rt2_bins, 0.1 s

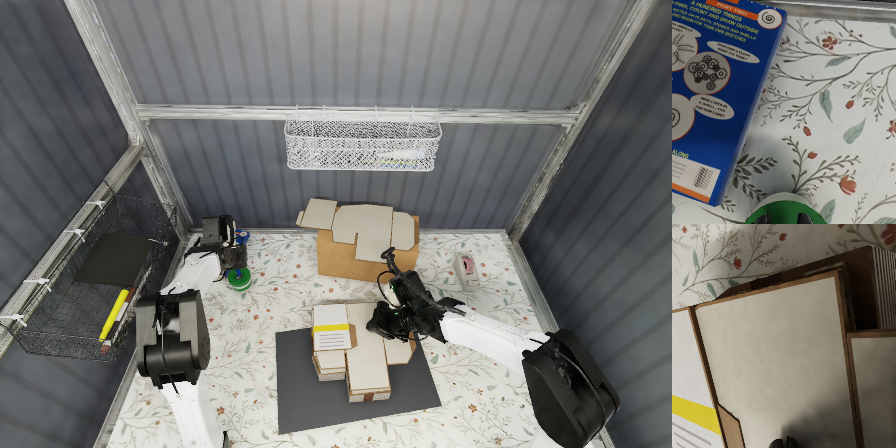R 330 -9 92, 24 58 -78, -10 -78 -61, 0. L 519 388 114, 62 7 -78, 12 -99 1, 11. Camera -84 62 902, 69 3 -72, 4 -100 0

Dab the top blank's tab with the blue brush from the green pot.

0 128 128 128 128 128 128 255 127 128 144 129 120 128 255
